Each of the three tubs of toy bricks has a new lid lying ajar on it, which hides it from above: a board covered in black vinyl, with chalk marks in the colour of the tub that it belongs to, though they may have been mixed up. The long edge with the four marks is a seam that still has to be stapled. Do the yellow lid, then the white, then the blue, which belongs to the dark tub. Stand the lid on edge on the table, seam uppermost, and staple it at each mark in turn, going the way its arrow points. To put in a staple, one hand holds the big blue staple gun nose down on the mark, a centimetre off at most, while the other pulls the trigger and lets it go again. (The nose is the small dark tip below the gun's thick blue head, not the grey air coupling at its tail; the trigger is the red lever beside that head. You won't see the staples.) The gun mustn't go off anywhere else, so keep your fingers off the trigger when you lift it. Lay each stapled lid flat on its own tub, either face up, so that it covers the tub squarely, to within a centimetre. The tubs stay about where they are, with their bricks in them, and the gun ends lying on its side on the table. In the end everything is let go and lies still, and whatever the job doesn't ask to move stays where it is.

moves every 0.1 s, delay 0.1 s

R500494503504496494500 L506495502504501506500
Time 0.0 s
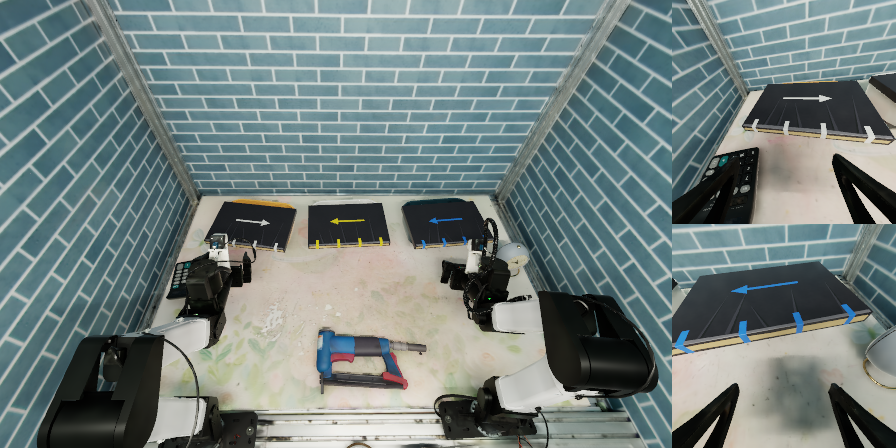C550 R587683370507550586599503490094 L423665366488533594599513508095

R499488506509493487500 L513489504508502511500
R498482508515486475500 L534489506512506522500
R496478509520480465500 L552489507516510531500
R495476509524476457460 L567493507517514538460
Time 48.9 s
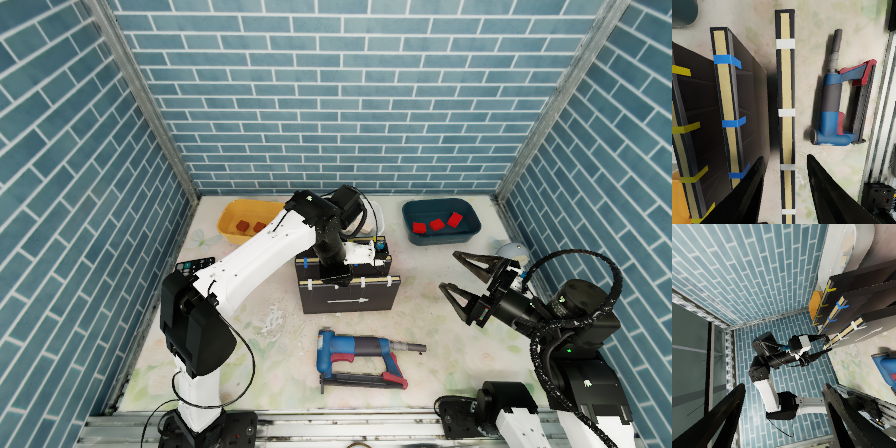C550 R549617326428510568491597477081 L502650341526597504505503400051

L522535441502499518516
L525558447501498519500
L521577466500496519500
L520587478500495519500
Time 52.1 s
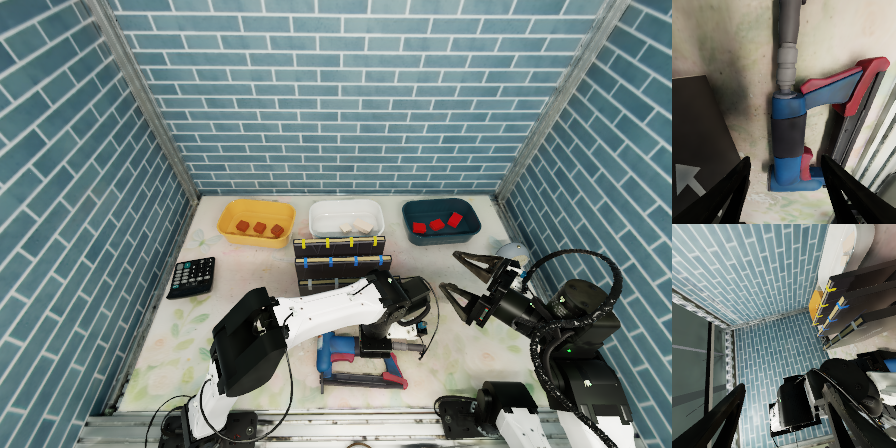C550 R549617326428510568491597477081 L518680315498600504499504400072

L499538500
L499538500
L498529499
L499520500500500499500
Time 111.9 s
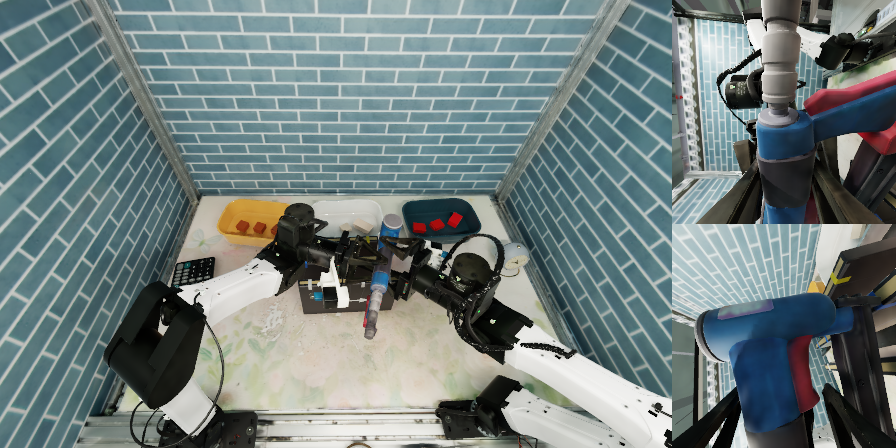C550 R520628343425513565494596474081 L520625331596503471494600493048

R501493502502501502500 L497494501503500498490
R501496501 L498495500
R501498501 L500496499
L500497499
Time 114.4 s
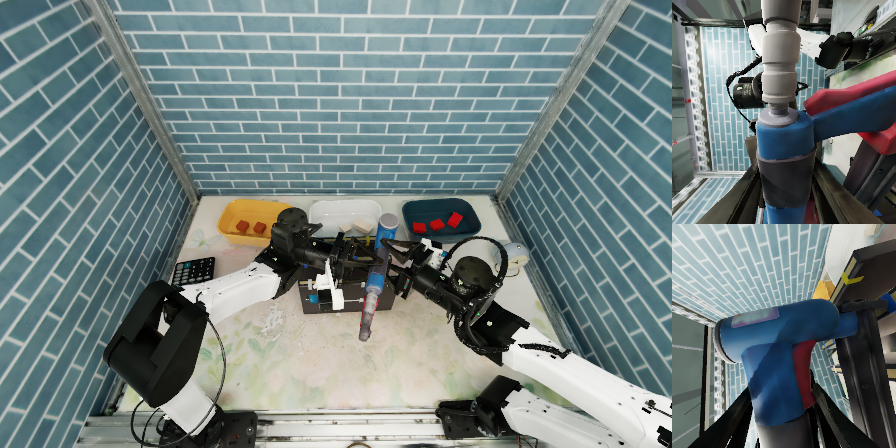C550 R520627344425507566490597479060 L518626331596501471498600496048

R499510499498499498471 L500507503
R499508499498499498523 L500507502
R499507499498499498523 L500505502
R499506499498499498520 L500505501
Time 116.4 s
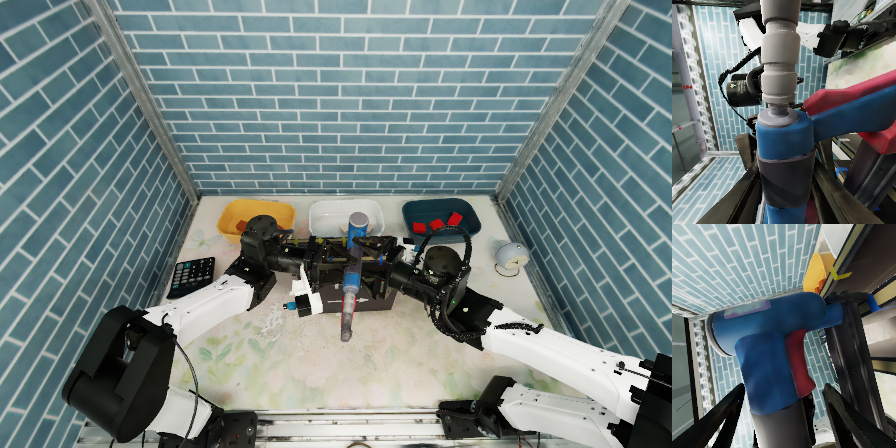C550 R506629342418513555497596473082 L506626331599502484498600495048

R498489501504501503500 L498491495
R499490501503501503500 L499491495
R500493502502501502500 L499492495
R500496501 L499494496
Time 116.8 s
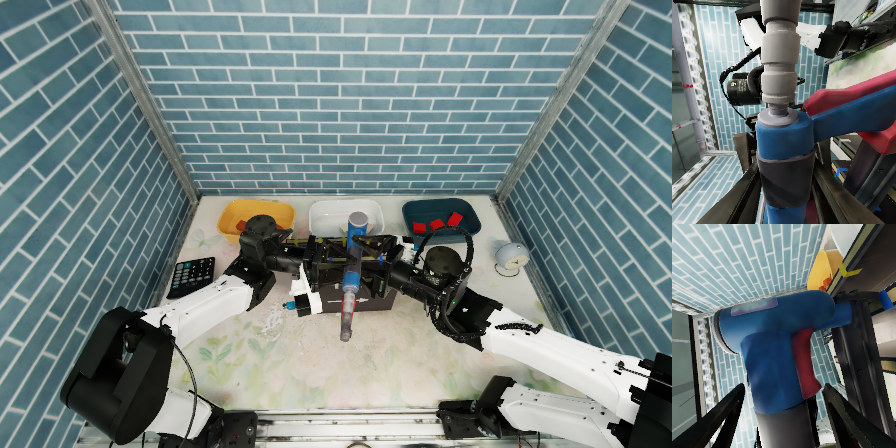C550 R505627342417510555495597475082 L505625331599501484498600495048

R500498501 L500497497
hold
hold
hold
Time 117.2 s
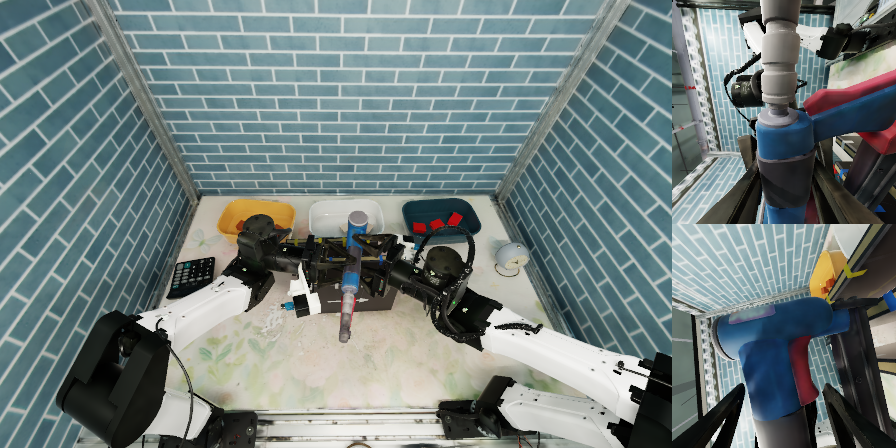C550 R505626343418509556495597476082 L505624330599501484498600495048

R500502500 L501503500
R500504499501500501500 L501506500
R500509498 L501510500
R500514497500500500500 L502513500
R500512498 L502511500
R500506499 L503509501
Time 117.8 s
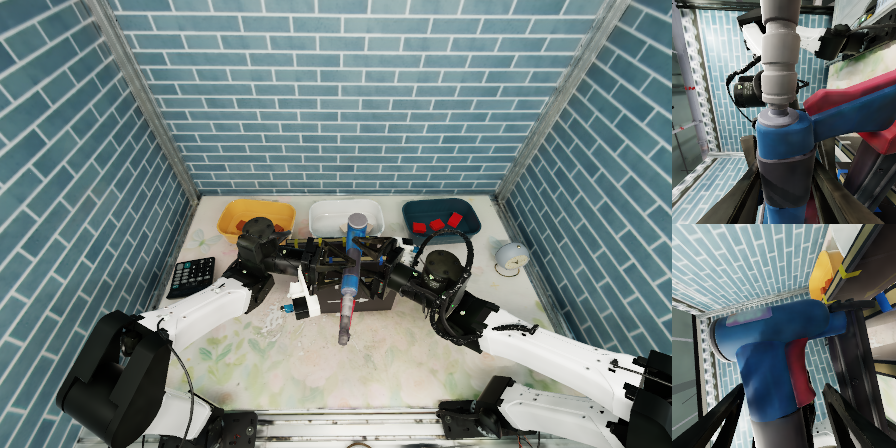C550 R505629342418509556494597476082 L505625330599501484499600496048

R500502500500500500460 L503507502
R500502499500500500460 L503507503
R500505499499500499465 L502506504
R501507499498500498471 L502505504
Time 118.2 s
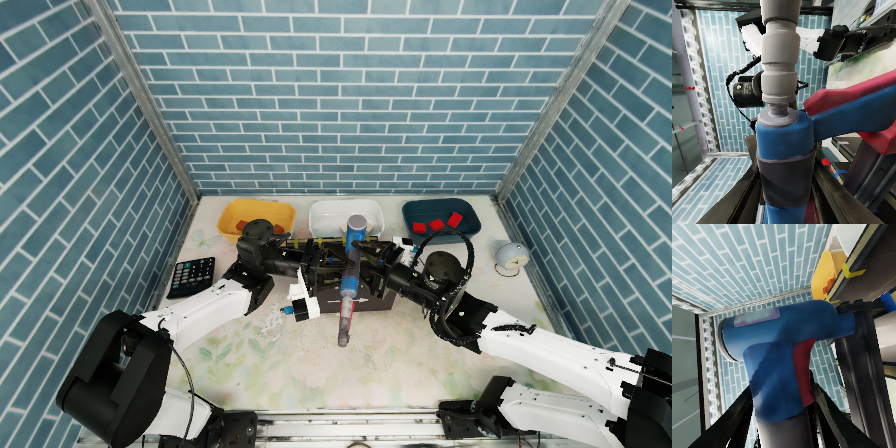C550 R505628342418507556493597478060 L505626329599501484498600496048

R501507499498500498471 L502504504
R500507499498500498471 L502504503
R500507499498500498523 L502504503
R500506498498499499523 L502503502
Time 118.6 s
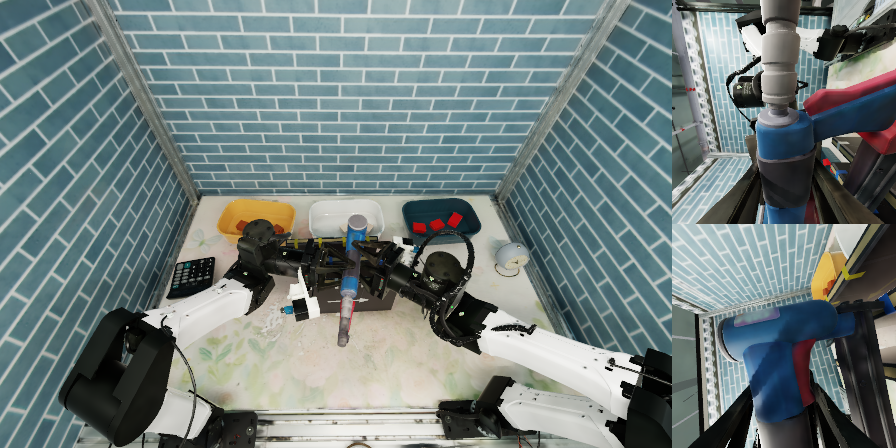C550 R505628342418507557493597478060 L505626330599500483499600496048

R500506498498499499520 L501503502
L501502501497500501490
R500489500500500501500 L501494501496500502490
R500482500499500500500 L501486500495500502490
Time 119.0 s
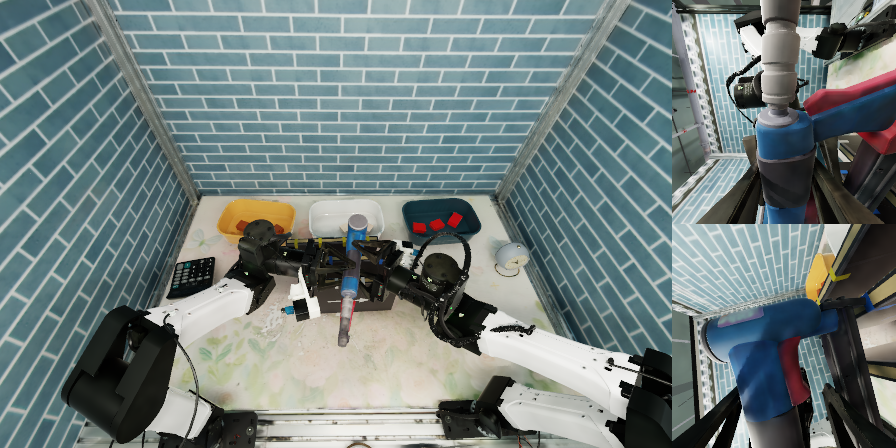C550 R505631342418510557495597476081 L505627330599500483499600498048

R491474499500497500500 L492480499496497502490
R481467498502494502500 L483476497498495501490
R467470496503490503500 L470478495500491500490
R457479496503487503500 L461482495502488499490
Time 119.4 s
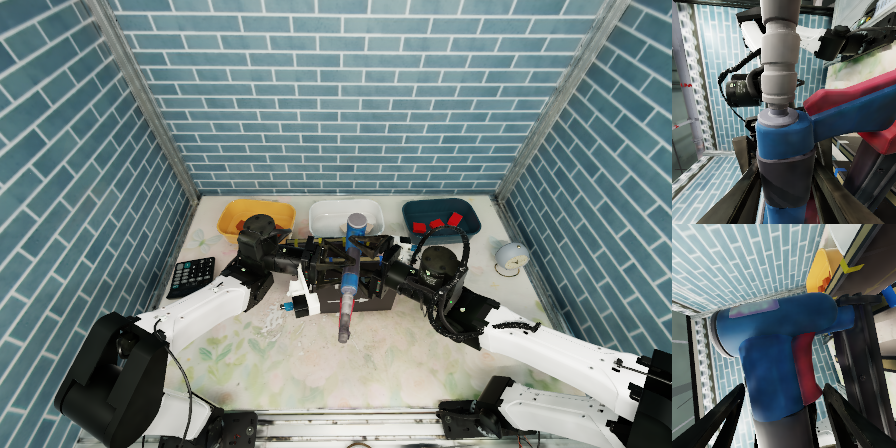C550 R502626342417512554497597474081 L504624330599502485497600493048

R464492497503489502500 L465493494503489499490
R475494498504492503500 L476503493502493499490
R489496500504496503500 L488505494502497499490
R494494501504498503500 L493503495503499499490
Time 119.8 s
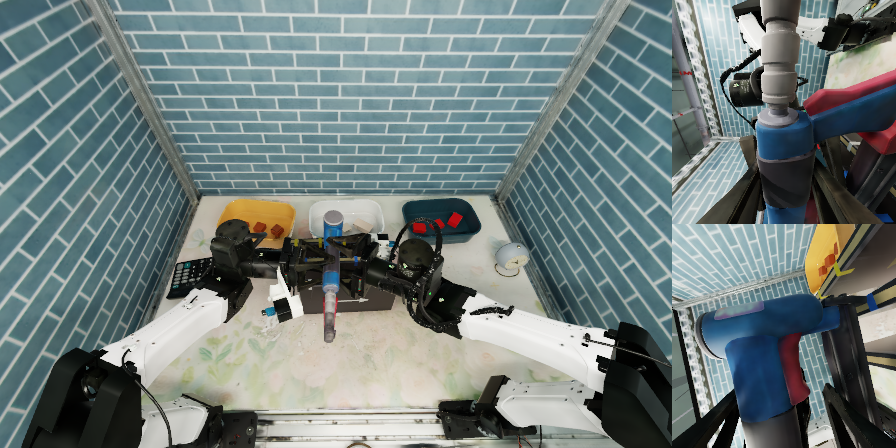C550 R492628341412514546501596472081 L495624330600502496497600492048

R496489500505499504500 L495497496504499499490
R497488500505499504500 L495495496504500498490
R497489500504499504500 L495495496504499498490
R498491500504499503500 L495494496504500499490
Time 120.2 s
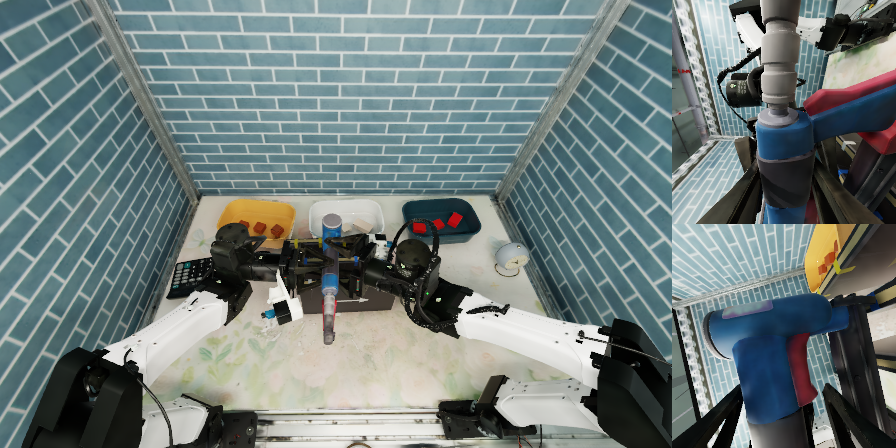C550 R491628341412513545500596472081 L494625330600502496497600492048

R498491500504499503500 L495494497504499499490
R498491500504499503500 L495494497503500499490
R498493500503499503500 L496494497503500499490
R499495500503499502500 L497495496503500499490
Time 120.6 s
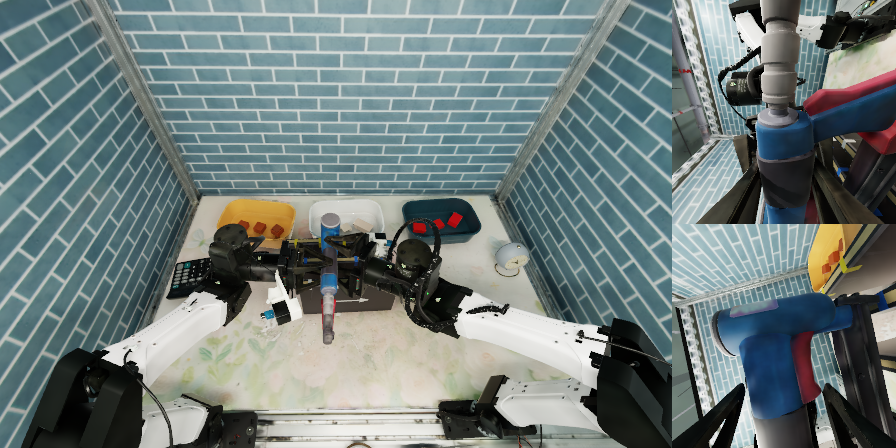C550 R491627341412511545499596474081 L493625330600502497498600493048

R499498500 L499496496
R500499500 L500498497
hold
hold
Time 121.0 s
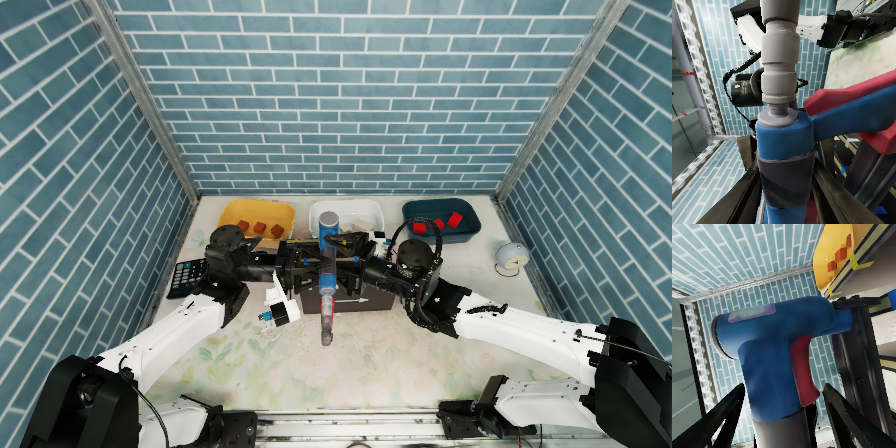C550 R491626341411509545497597476081 L493624329600501498499600495048

hold
hold
hold
R501504500 L500504500
R501506500 L501507500500500500490
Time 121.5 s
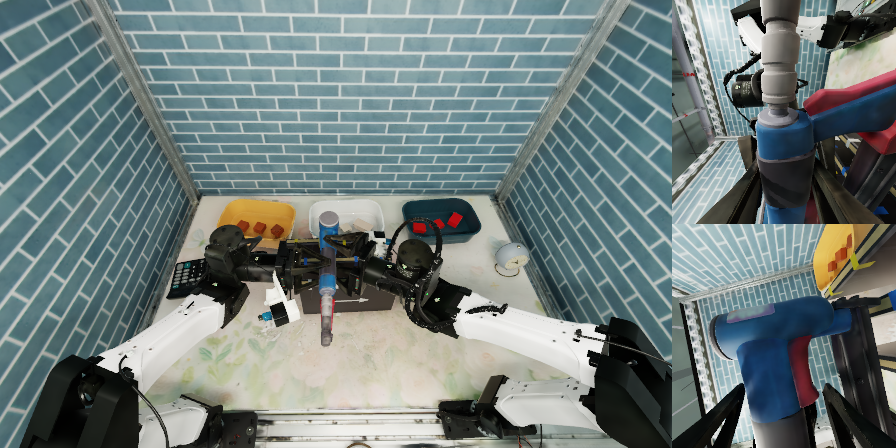C550 R491626341411509545497597476081 L493623329600501497499600496048

R502510499 L501511500
R501511500 L502513501499501500490
R501507500 L502510502
L502508503
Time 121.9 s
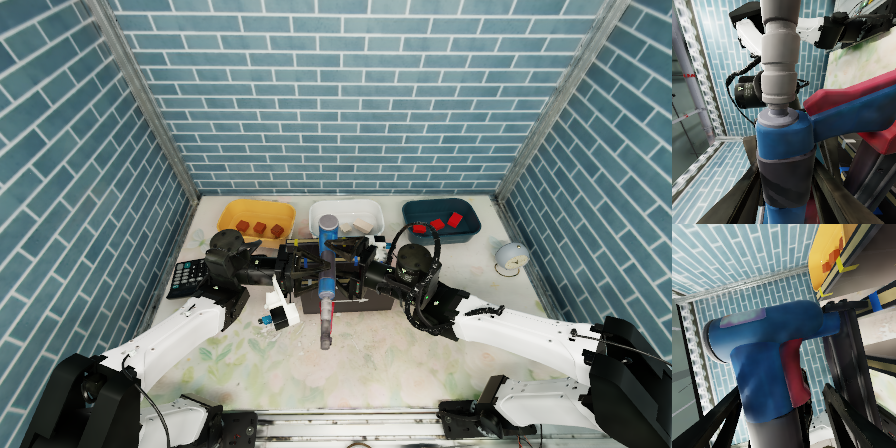C550 R491630341411510545499597475081 L493626328600501497499600496048

R500498501500501501460 L502505503
R500497501500501500460 L502504502
R500503500498501498465 L502503503
R501507500497501497471 L502503503
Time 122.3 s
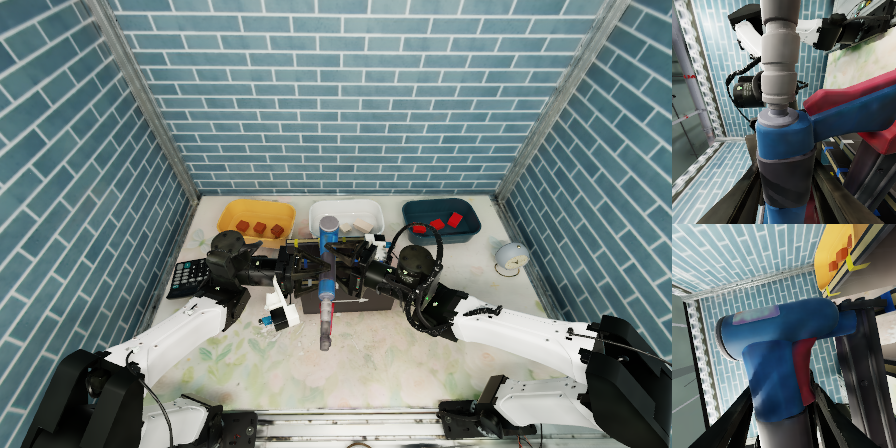C550 R491628341411506545496597478059 L493626328600501496499600496048

R501507500497501497472 L502503503
R500507500497500497472 L501503503
R500506499497500498523 L501503503
R500506499497500498523 L501503502
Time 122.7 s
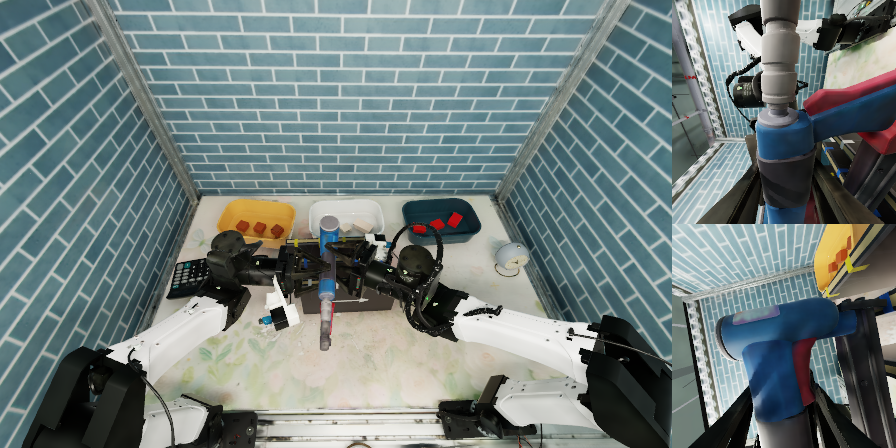C550 R491628341411507545496597478060 L493627328600501496499600497048

R500506499497500498520 L500503502
R499496500 L500502502
R499489499 L500494501497499501490
R499483498499499500500 L500487501495499501490
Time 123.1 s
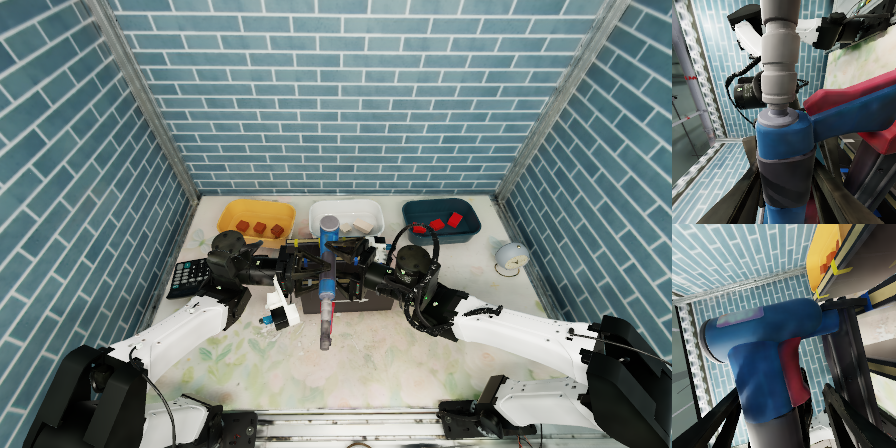C550 R491631341411511545499597475081 L493627329600501496499600497048

R490475497500496501500 L492481501496496501490
R481469496502492503500 L484476499498493500490
R468470496504488505500 L472479496501489500490
R459477497505485506500 L463482497504486499490
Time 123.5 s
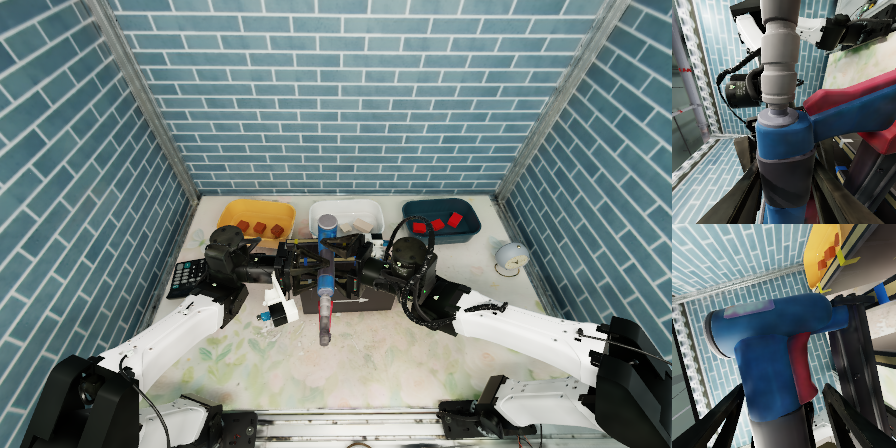C550 R488627340410514542502596472081 L491624329600502499498600491048

R465490498505487505500 L469492496505488499490
R475494498505491505500 L479504495504492499490
R488497499505495504500 L491506495503497500490
R493494500506497505500 L495503495505498500490
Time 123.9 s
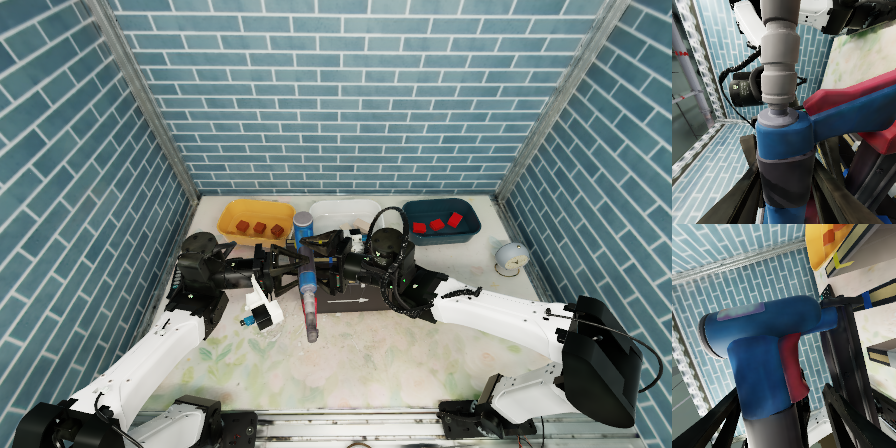C550 R479629340406516532506595470081 L482624330599502511499599490048

R496487501507498506500 L497497495506499499490
R497486501507498506500 L497496495506499499490
R497486501507499506500 L497495496506499499490
R497486501507499506500 L497495496505499499490
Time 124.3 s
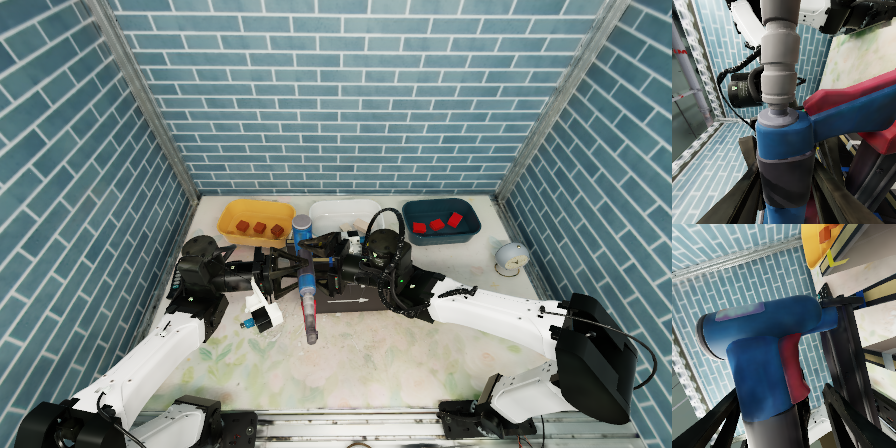C550 R478630340406516530507595470081 L482625329599502512499599490048

R497486502507499506500 L497495496505499499490
R497486502507499506500 L497495496505499499490
R497486501506499506500 L498495497505500500490
R498487501505499505500 L499494498504500500490
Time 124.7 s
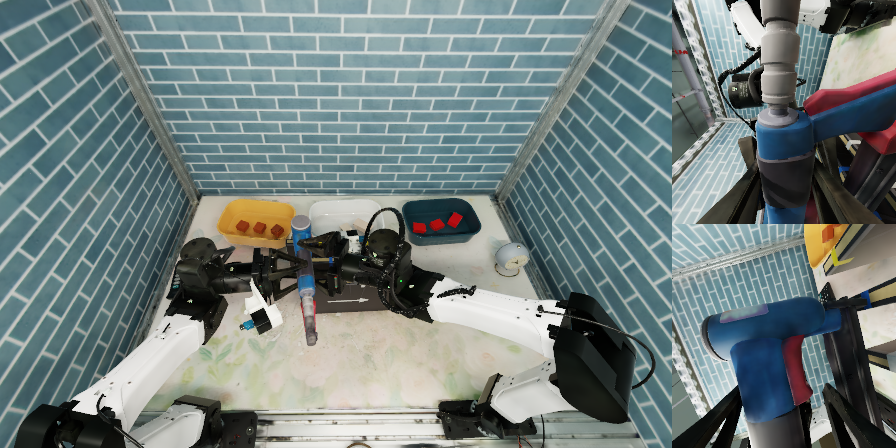C550 R478629340406515530506596471081 L481625329599502512499600491048

R499489501504500504500 L500496499504500500490
R500493500503500503500 L500497499
R500497501 L500498500
hold
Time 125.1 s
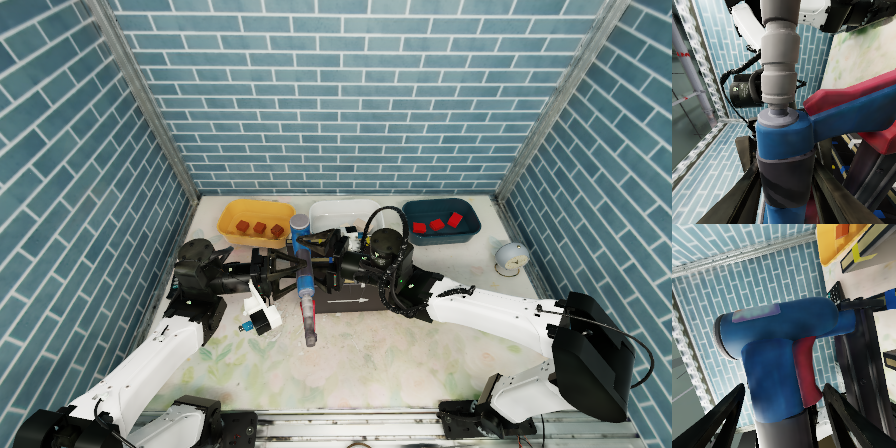C550 R477626340405509530502597476081 L481624328599501512500600493048

R501502500
R501504500
R501503500
R500502500
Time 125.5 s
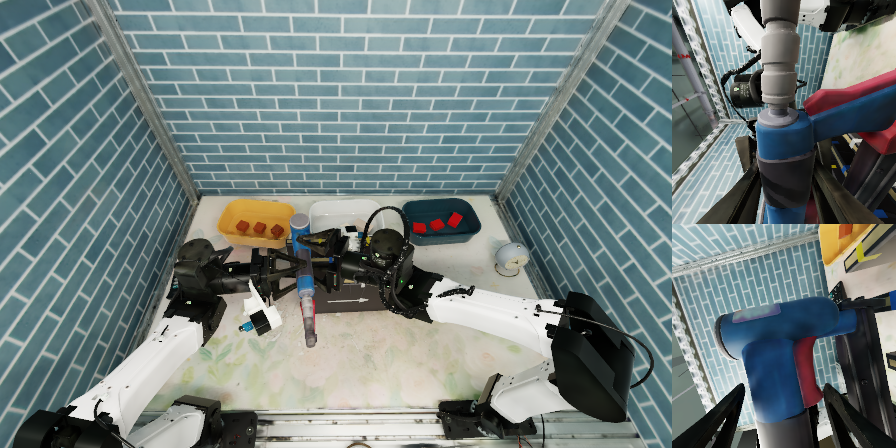C550 R477626340405509530501597476081 L481624328599501512500600495048

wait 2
R501504500 L500502500
R501506500 L501505500501501500490
R502511500 L502509500
R502512500500501500500 L502514500
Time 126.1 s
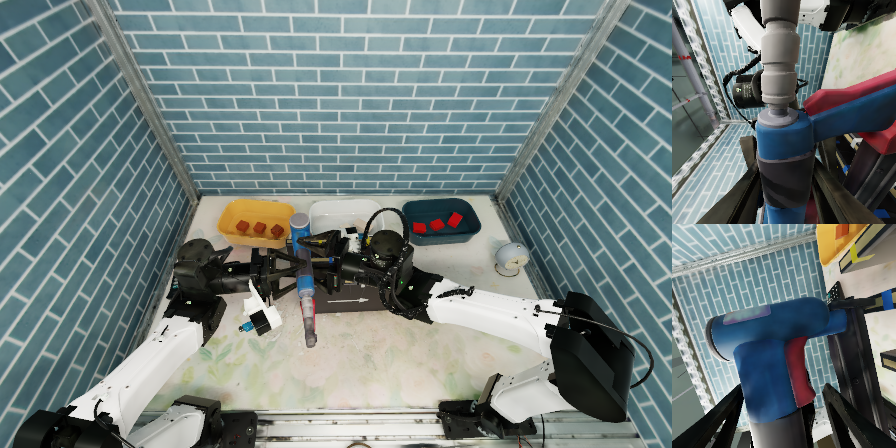C550 R477627340405510530502597476081 L481624328599501512500600496048

R501509500 L502515500
R501506501 L502512500
R500502502500501500460 L502508499
R500500502500501500460 L502506499
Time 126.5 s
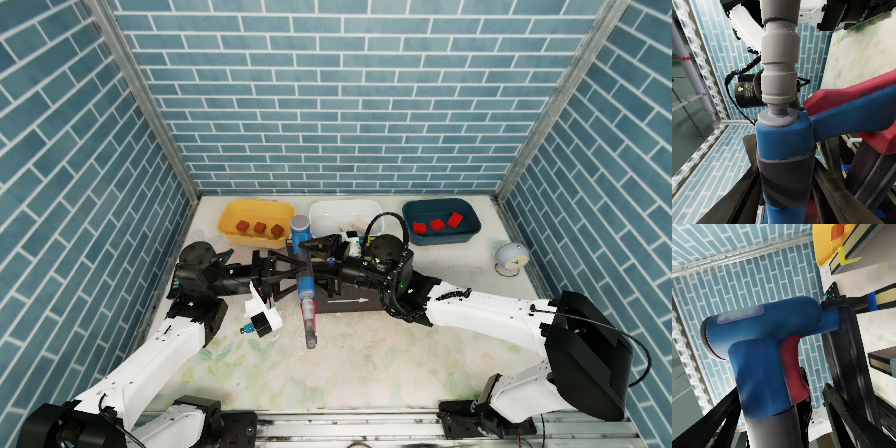C550 R478629340405509530501597476073 L481626328599501512500600496048

R500505501498501498466 L502505500
R500507501498501498472 L502503500
R500507501498501498472 L502503500
R500507500498501498472 L501503501
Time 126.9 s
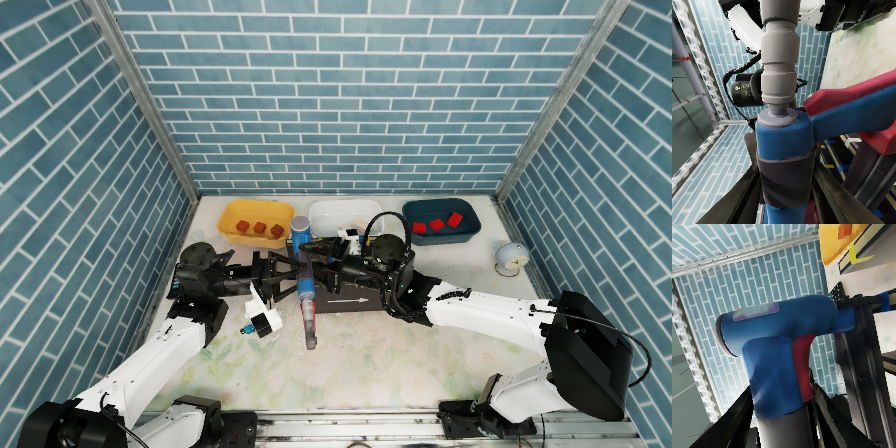C550 R478628340405507531500597477058 L481626328599501512500600496048

R500507500498500498524 L501503500
R500507500498500498524 L501503500
R500506499498500498521 L501503500
L500503500
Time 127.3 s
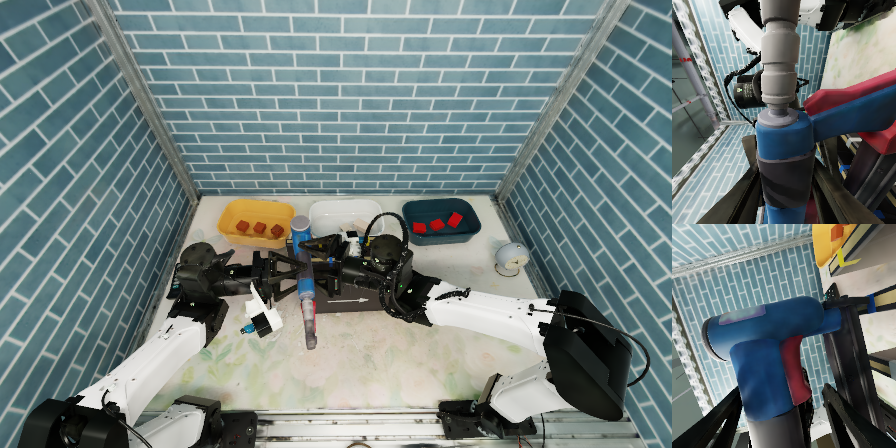C550 R478630340405510531503597475081 L481627329599501512500600497048

R500493499 L500498500497501501490
R500490498499500500500 L500495499496501501490
R510479495499499499500 L500484499496501501490
R519469491 L500473499495500501490
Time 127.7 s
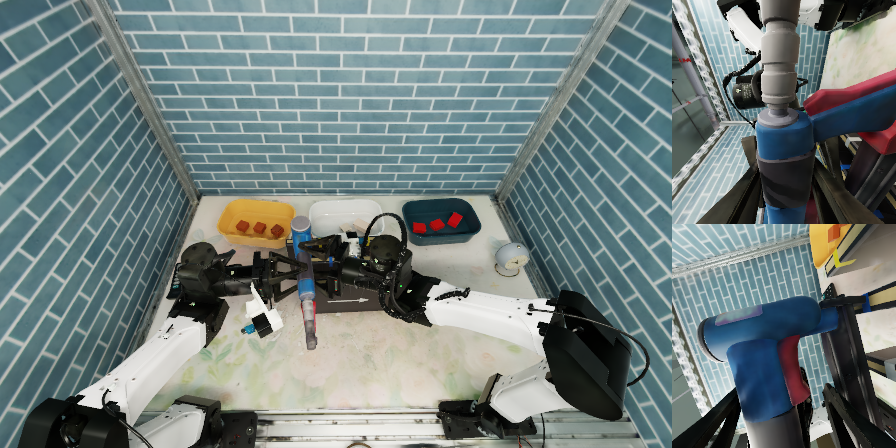C550 R478631340406512531504597474082 L481627329599501512499600497048

R540459485 L500467498496500501490
R555451480 L499464497
R554455483503498503500 L498473494499500503490
R544468483504497502500 L496484493496499505490
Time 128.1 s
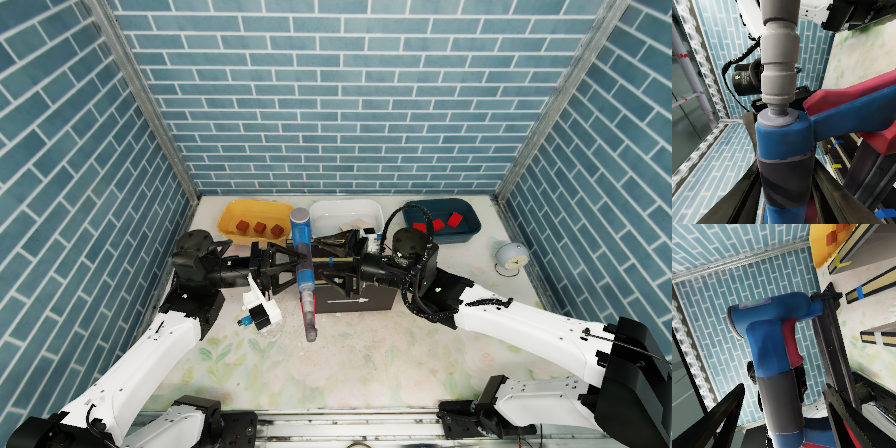C550 R489620336406512532504596473082 L482619329599502512498600494048

R526490488508492496500 L492497490493496509490
R518506492512489491500 L488506488492493512490
R523512498522484487500 L484518488488487517490
R530511500531480484500 L480527491486481521490
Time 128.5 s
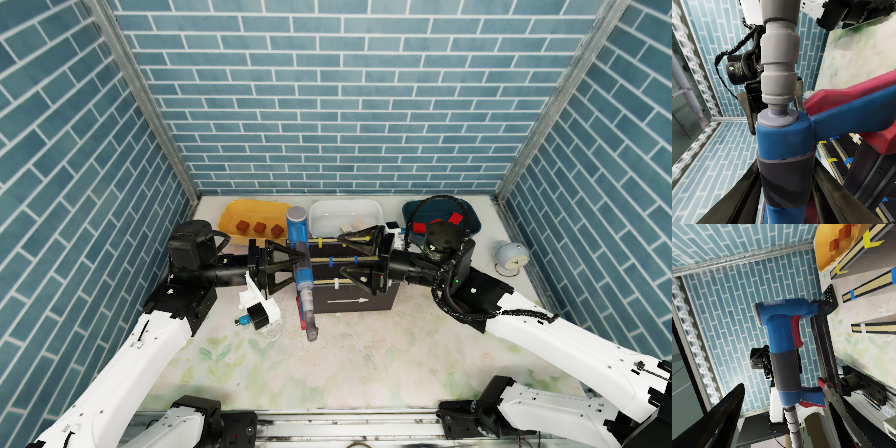C550 R499618334405515529509597479082 L480618328598511517490599490048

R534507503536478483500 L476543494481477526490
R533503502538476483500 L473555495478474528490
R530499501537475484462 L470567495474475531490
R529501500536476485462 L468574494472476532490
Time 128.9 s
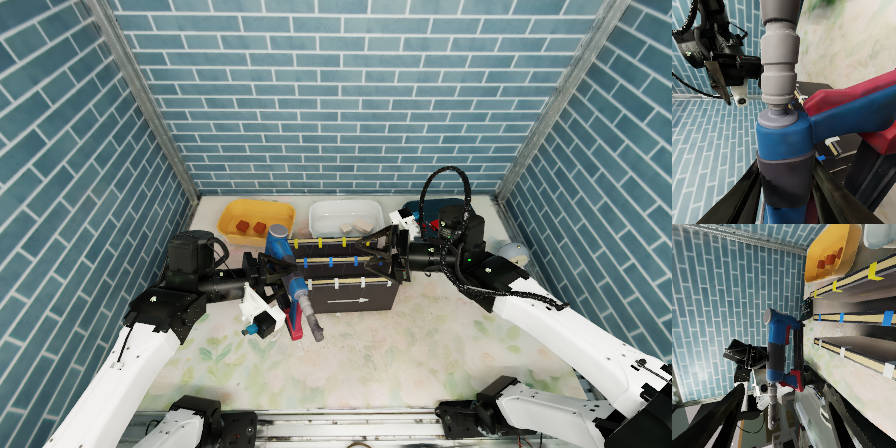C550 R510624339406528520530595508074 L474631328585540536470591470048

R528502499534477485479 L466582493469476533490
R528503498532477486500 L465589493467475534490
R529503500532478486500 L465594489465472535490
R529503500532478486500 L464592486465470537490
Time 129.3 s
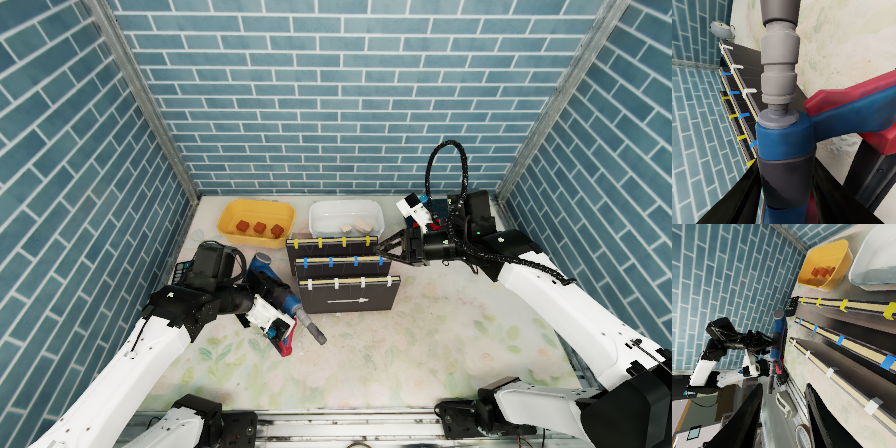C550 R519627342410540514542581540045 L466655329556574537452565441048

R531504501533477485500 L464585482467470537490
R531504502534476484500 L464580480468470537490
R535505506537476482500 L468561478474476530490
R538508509539476480500 L473544477479482524490
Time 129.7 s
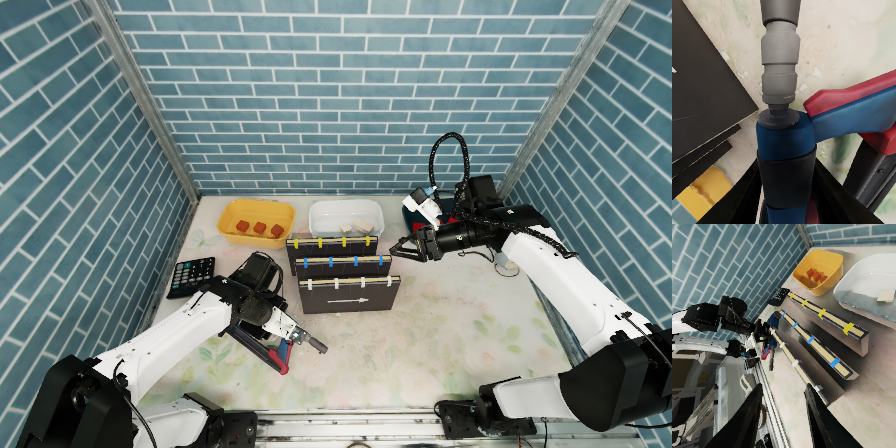C550 R528630345415552510544558569045 L460682326518597518452524416048

R543510512542474477500 L479521480486488515490
R545510516544473475500 L483509481490492510490
R547511518546472474500 L486503482492494507490
R547510520546472474500 L486502480491495506490
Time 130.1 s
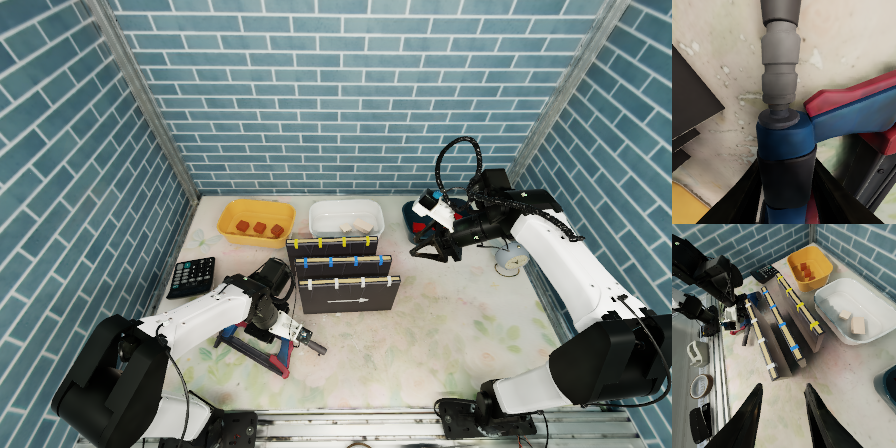C550 R541635350426566515534517592045 L458689326505599513458514410048

R546510520544474474500 L487502479490496506490
R545509520543475475500 L487502478490497506490
R535507515533481481500 L487502478490497506490
R526502509525486487500 L488502480491498505490
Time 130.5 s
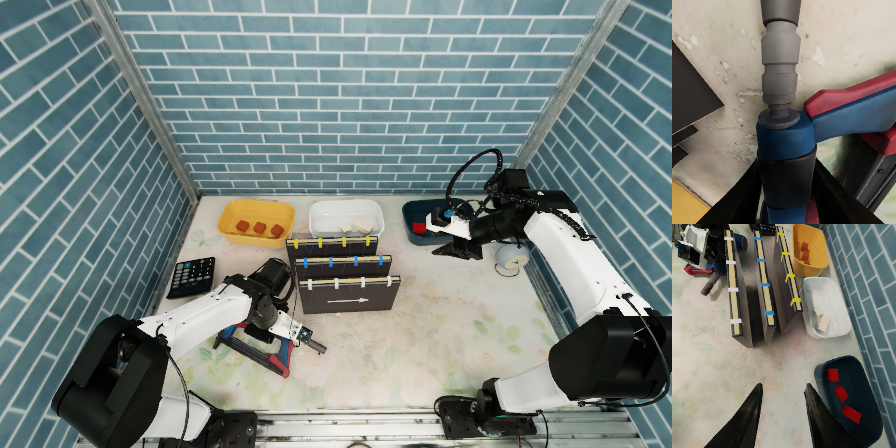C550 R556641355440575527511474596045 L457689326504599512460513409048

R513494505517491493500 L491501483492499504490
R506490502511495496500 L493501486494500503490
R502489500507498499500 L495500490495500502490
R502490499505499500500 L496500493497500501490
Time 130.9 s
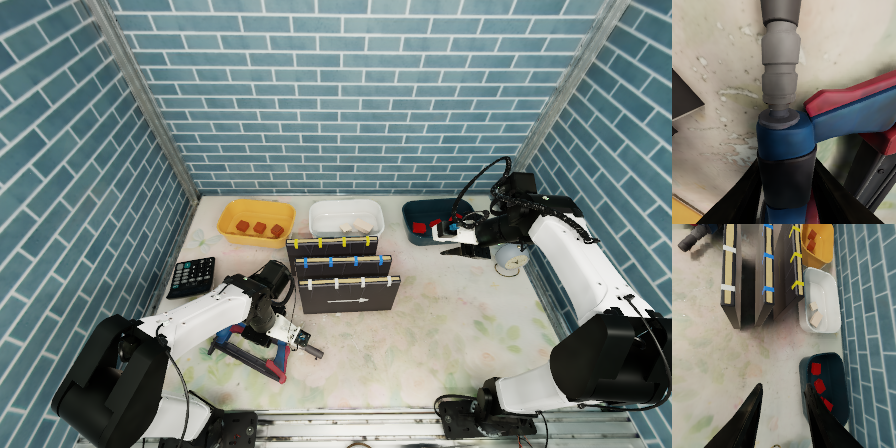C550 R560644357444577531499461592045 L455690322501600507461507408048

R501490499505500501500 L498500496
R501490499504500501500
R501491499503500501500
R500494499
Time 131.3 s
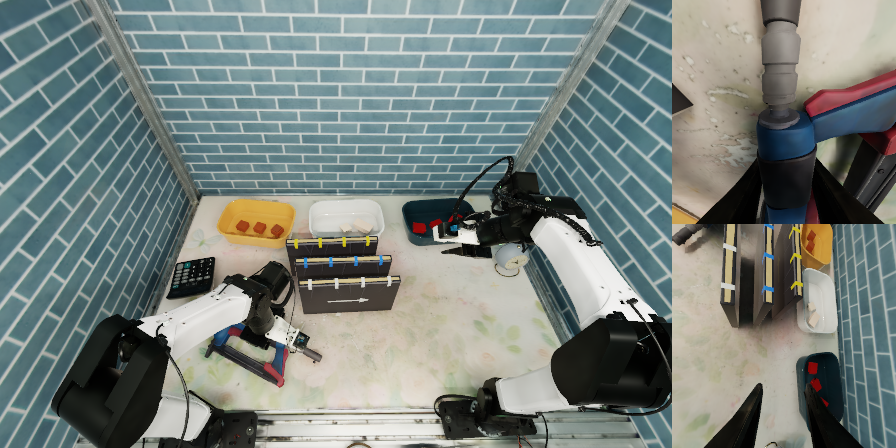C550 R561642357444576533498458591045 L455690321500600505461504408048

R499497500
R499497500
R499497500
R499497500
R498497500
R499498500
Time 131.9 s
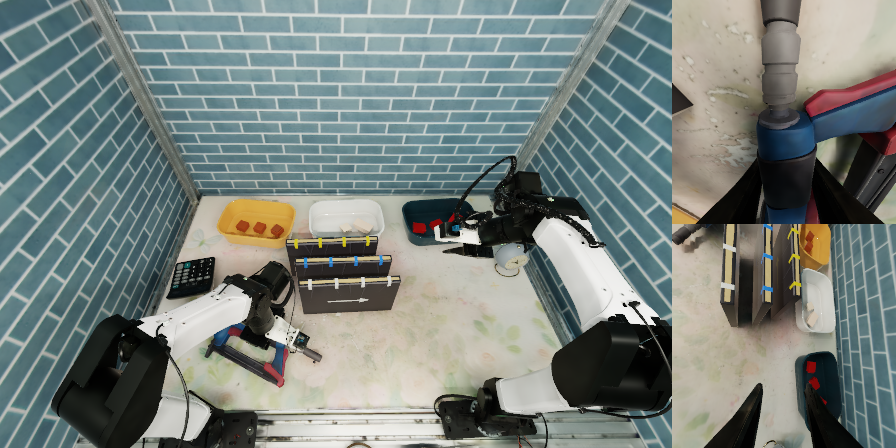C550 R561642357444575534498458591045 L455690321500600505461504408048

R499498500
hold
hold
hold
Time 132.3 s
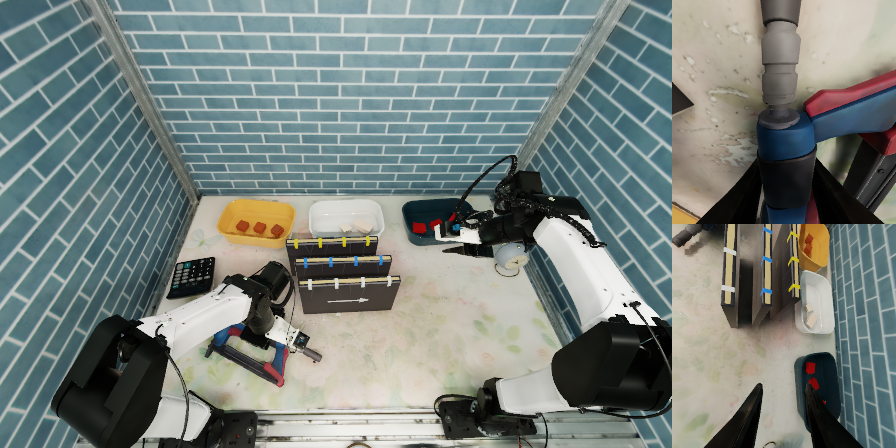C550 R561641357443575534498457590045 L455690321500600505461504408048

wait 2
L498503498499500501490
L496506495498500502490
L498511500500500502490
L500515505502500501490
L500518505
L500520503500500501490
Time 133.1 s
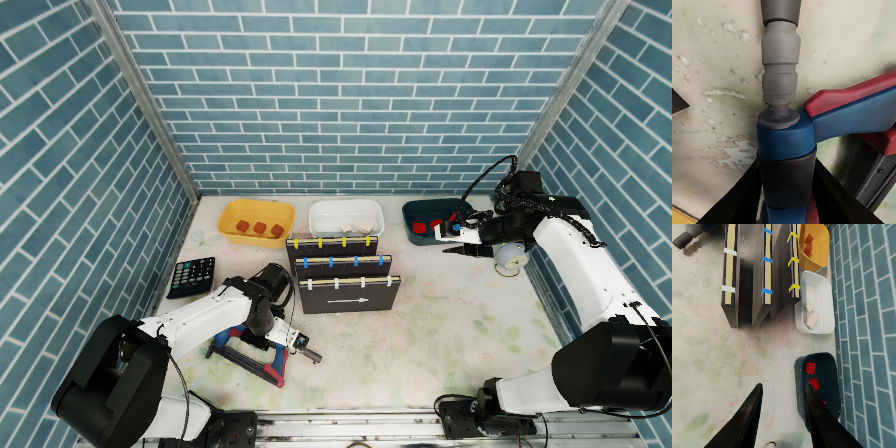C550 R561641357443575534498457590045 L455691321500600506461505408048

L494524488494500503490
L490529476488500505490
L489528475488500505526
L489527476488499505526
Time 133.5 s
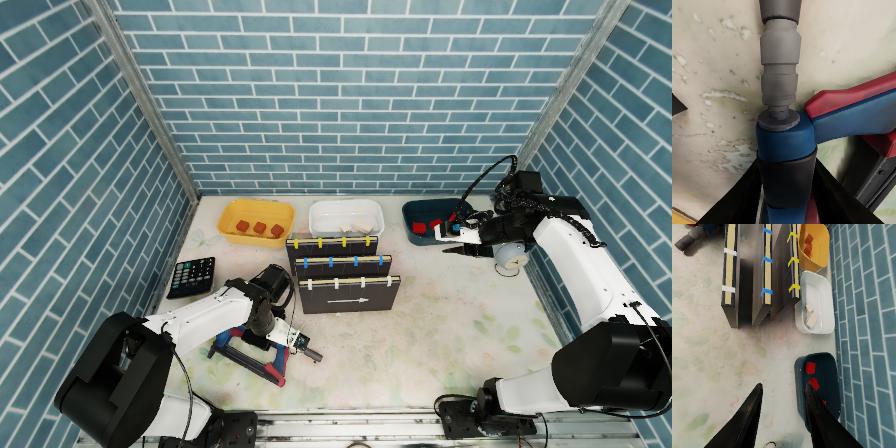C550 R561641357443575534498457590045 L455693322500600507460506408048

L489526477489499505523
L494515486493500502500
L495515486493500502500
L495515486493500502500
L495515486493500502500
L495515486493500502500
L494506482491500503500
L492497478489500504500
L495475482489498501500
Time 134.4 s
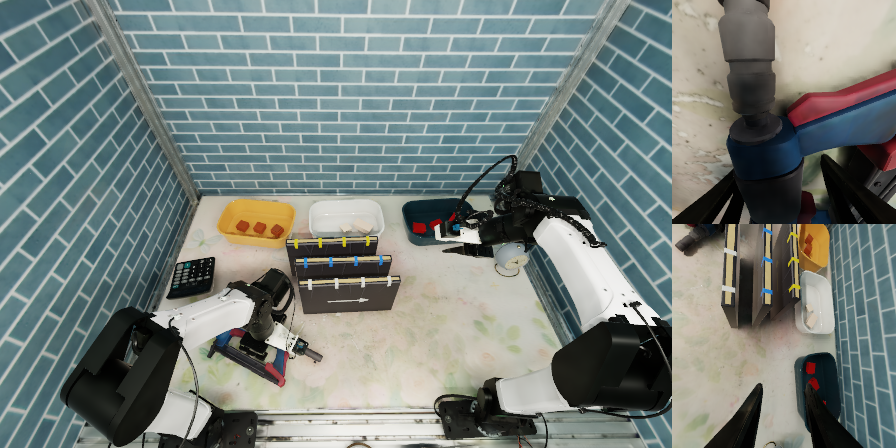C550 R561641357443575534498457590045 L453696319498600502460501408072

L498453487488497499500
L506436507491492491500
L512432524492488485500
L517436537492485481473
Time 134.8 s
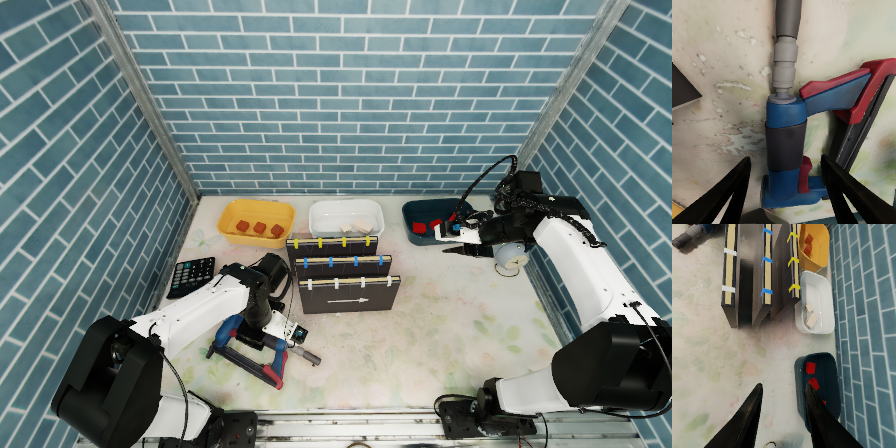C550 R561641357443575534498457590045 L454681323501600500465500407072

L521441542491485478473
L527446546491484476485
L532446549492483475500
L543452553493484474500
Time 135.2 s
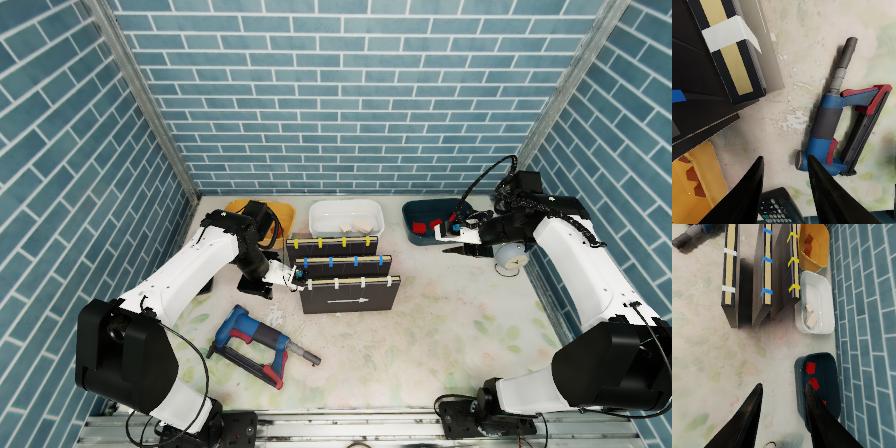C550 R561641357443575534498457590045 L459660342521598503480507402046

L552459556493484473500
L557476554491486474500
L560488551490487475500
L549499537491491480500
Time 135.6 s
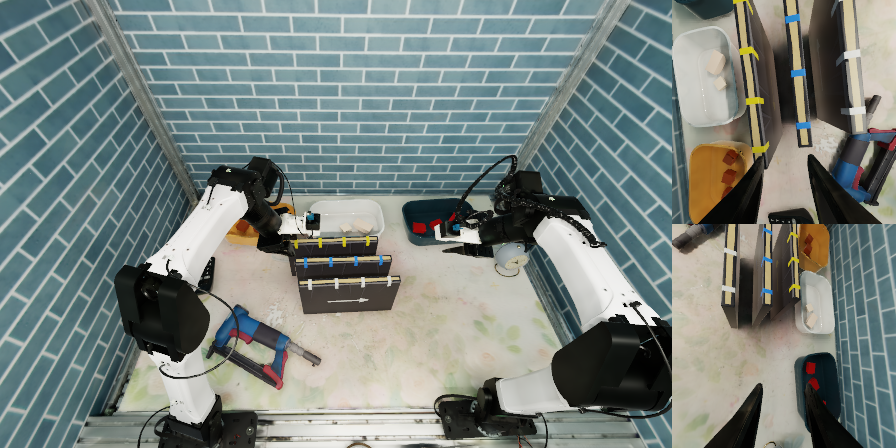C550 R561641357443575534498457590045 L472647363542591508497510401046

L540504524492495485500
L525502511495497489500
L516499507497498492500
L511499503498499494500
